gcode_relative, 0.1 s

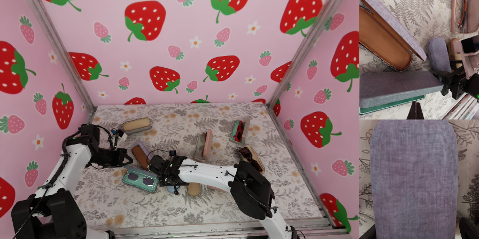R 268 72 17, 31 -2 -95, 1 -100 2, 82. L 302 255 143, 22 -62 -76, -23 -79 57, 0. Camera -43 74 805, 65 -4 -76, -4 -100 2

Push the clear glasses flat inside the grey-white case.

T1 G91 G1 X0.0 Y0.0 Z0.0 A0.0 B0.0 C0.0 S82.2
